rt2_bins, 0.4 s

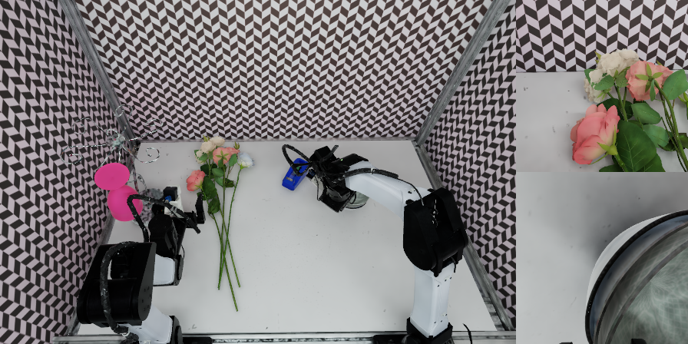R 401 -178 82, 28 -30 -91, 65 -64 41, 27. L 384 304 135, 99 -5 -14, -5 -100 1, 93. Camera -111 82 873, 62 0 -78, -1 -100 -1

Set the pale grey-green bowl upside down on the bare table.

0 129 128 129 128 128 128 255 128 128 128 128 128 128 0
